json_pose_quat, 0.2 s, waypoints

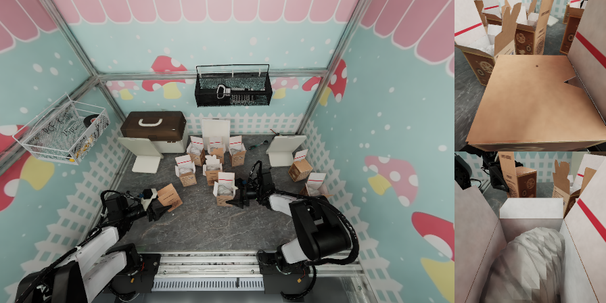R 258 -86 96, 8 95 -31, 100 -8 0, 69. L 233 208 88, 55 -77 -33, -81 -59 2, 70. Camera -55 -76 795, 63 0 -77, 0 -100 0
{"right": {"position": [0.258, -0.086, 0.096], "rotation": [0.397, -0.594, -0.550, -0.432], "gripper": 0.069}, "left": {"position": [0.233, 0.208, 0.088], "rotation": [0.269, 0.729, -0.366, 0.512], "gripper": 0.070}}

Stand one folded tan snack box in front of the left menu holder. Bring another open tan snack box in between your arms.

{"right": {"position": [0.256, -0.050, 0.096], "rotation": [0.400, -0.588, -0.556, -0.430], "gripper": 0.063}, "left": {"position": [0.252, 0.242, 0.095], "rotation": [0.229, 0.743, -0.322, 0.541], "gripper": 0.059}}
